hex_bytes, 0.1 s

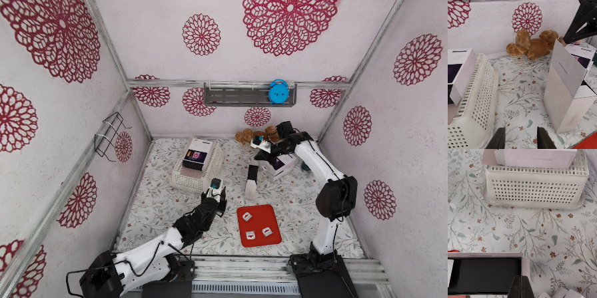R 159 708 545, -69 70 15, 20 -1 98, 0. L -15 710 382, 33 27 90, 94 0 -34, 29. Camera 937, 0 76 65, 100 0 0

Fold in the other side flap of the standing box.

7F88388098027F27FAFFF800800800800800800AD4
